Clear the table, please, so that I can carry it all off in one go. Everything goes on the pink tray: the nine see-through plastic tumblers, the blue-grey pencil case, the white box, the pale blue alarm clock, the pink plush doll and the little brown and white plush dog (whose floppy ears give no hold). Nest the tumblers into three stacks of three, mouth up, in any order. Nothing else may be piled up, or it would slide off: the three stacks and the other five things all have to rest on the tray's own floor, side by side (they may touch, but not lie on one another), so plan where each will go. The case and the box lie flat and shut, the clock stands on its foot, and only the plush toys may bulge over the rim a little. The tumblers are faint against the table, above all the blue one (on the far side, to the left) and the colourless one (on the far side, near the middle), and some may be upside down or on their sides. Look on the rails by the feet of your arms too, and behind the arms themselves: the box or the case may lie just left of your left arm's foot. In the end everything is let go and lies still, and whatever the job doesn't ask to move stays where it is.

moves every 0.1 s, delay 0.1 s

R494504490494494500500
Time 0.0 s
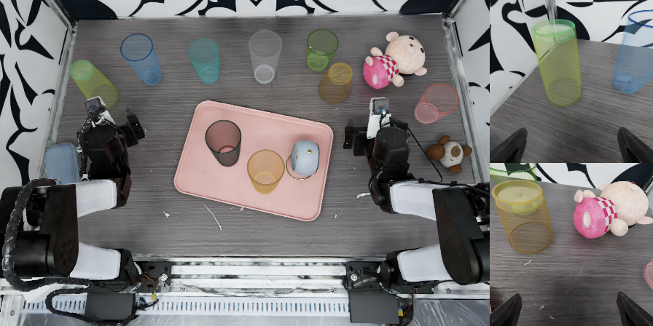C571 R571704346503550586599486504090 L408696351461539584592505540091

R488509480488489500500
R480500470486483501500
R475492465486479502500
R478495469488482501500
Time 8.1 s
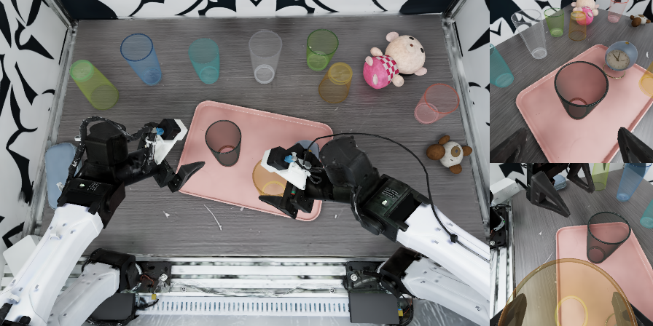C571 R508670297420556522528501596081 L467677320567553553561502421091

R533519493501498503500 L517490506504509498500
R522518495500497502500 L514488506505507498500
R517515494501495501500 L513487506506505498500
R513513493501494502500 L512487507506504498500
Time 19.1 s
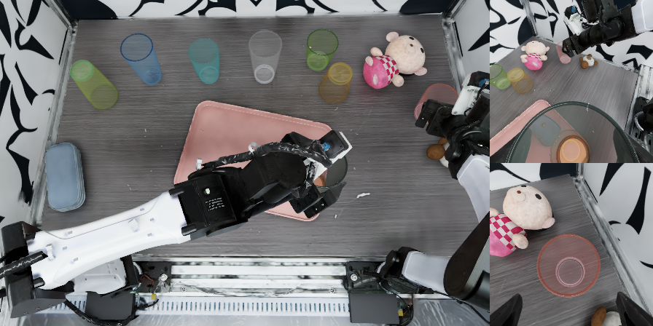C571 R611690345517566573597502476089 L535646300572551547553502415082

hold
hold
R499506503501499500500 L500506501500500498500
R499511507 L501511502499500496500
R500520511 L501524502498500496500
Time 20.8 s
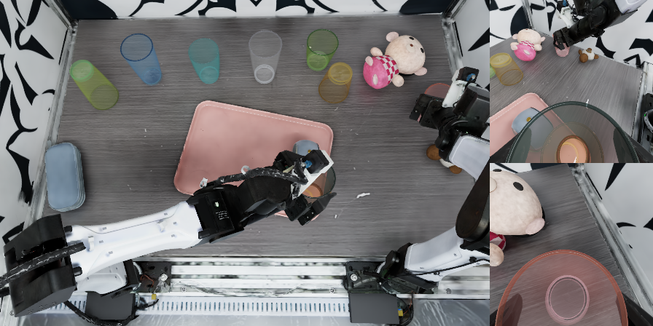C571 R615703356518567572597501475089 L535668300576546546554495416082

R499499509 L501518501497501500500
R498499507 L500516501
R498500506 L500517501497501501500
R497500505 L500517501497500501500
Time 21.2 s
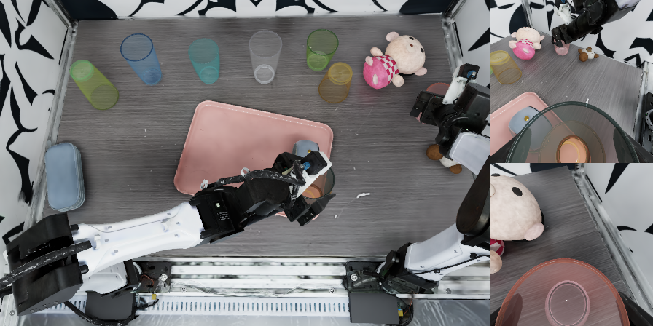C571 R615703358518566573597501475089 L535670300577545546554494416082

R497500504 L500516501497500502500
R497500503 L499516501497500502500
R497501501 L499515501497500502500
R497500502 L499514500497501502500
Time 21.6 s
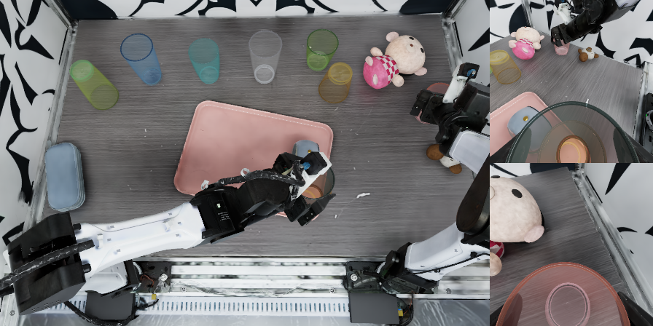C571 R616703359518566573597501475089 L535670300577545546554494416082

R497501502 L499514500497501502500
R497500501 L499514500497501502500
R498500501 L499513500497500502500
L499509500
L499504500
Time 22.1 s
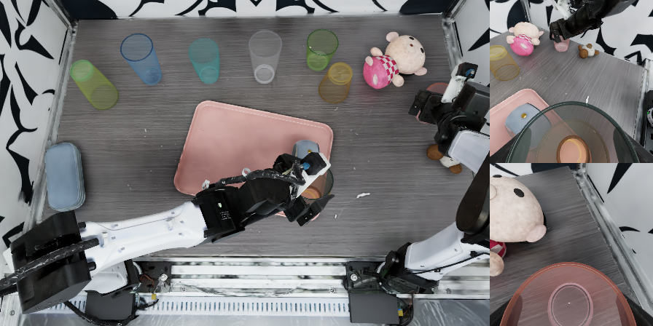C571 R615703359518566573597501475089 L535673300576547545554493416082

hold
R500500500500499500494 L499501500500500500514
R500500500500499500494 L500501500500500500509
R500500500500499500488 L500501500500500500507
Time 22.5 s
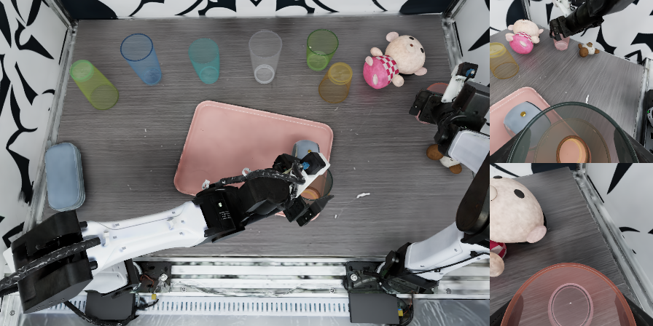C571 R615703359518566573597501475085 L535674300576547544554492416086

R500500501500499500488
R499496497498499501488 L496500499499500504500
R498491494496500502494 L493498498498500507500
R491482487496499502494 L493485498498500507500
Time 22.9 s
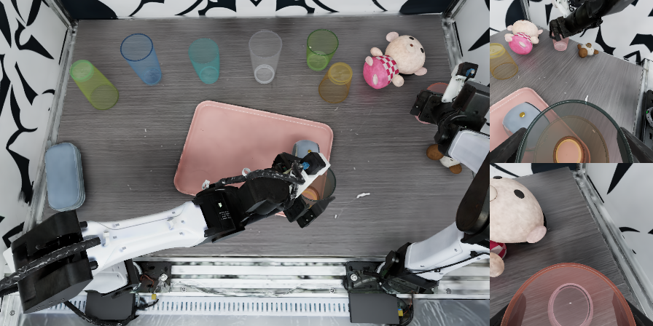C571 R615703359517567572597502475082 L535674300576548544553492416089

R485473481496499502494 L494468498499500506500
R477466474498497501504 L496450499500500501500
R471467470498496501500 L496441499
R469475465497495501500 L484456500498498499500
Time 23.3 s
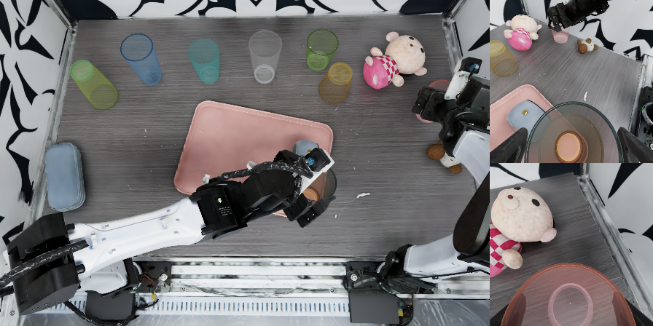C571 R611694357516567573597501477082 L535668300574552542553492416090

R468483462494495502500 L472474502496496501500
R478495469494497502500 L473490501495497503500
R479496472494497502500 L466499501494496505500
R480496471494497502500 L460508499491496507500
